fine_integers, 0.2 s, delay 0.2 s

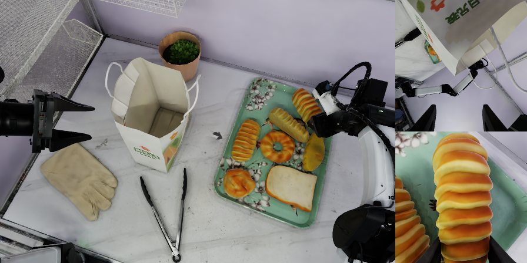R 596 -247 53, 38 28 -88, 65 -76 4, 53. L 288 278 324, 43 -72 -54, 81 5 58, 49. Camera 144 6 789, 38 12 -92, 30 -95 0
59586,-24669,5255,-27423,-10243,-7043,5317,28771,27760,32413,16812,13366,-1517,4904

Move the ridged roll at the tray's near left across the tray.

59822,-24788,3632,-27490,-10286,-7145,4950,28742,27745,32419,16815,13355,-1508,4990
